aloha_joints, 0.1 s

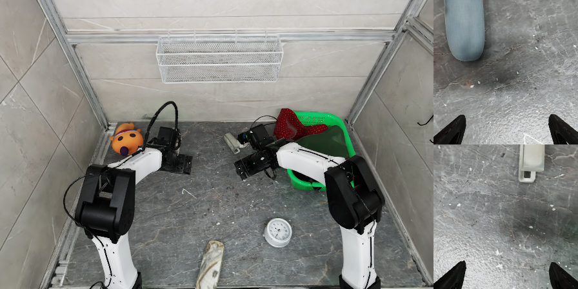R joints 30 118 86 -30 0 0, 437 -61 76, 40 22 -89, 49 -87 0, 91. L joints -12 108 72 -26 0 -2, 446 216 74, 45 -8 -89, -16 -99 1, 91. Camera -118 61 860, 65 0 -76, -1 -100 -1
[-0.207, 1.893, 1.253, -0.448, -0.005, -0.037, 0.99, 0.525, 2.068, 1.502, -0.529, -0.003, -0.007, 0.99]

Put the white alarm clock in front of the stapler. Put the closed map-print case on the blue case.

[-0.325, 1.620, 0.949, -0.371, -0.085, -0.148, 1.00, 0.547, 1.882, 1.304, -0.477, -0.004, -0.012, 1.00]
